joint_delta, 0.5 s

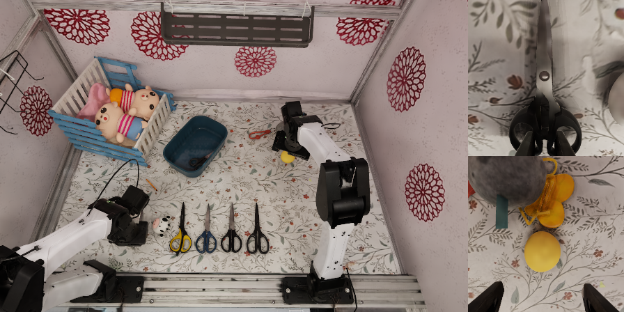R joints 9 116 90 -49 9 28, 444 -259 86, 30 -11 -95, -34 -94 0, 79. L joints -23 69 29 -48 -3 -24, 144 250 18, 3 2 -100, 0 -100 -2, 17. Camera -107 -39 918, 53 -2 -85, 0 -100 2

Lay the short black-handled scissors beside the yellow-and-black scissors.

R500500500500500500501 L500499500500500500514
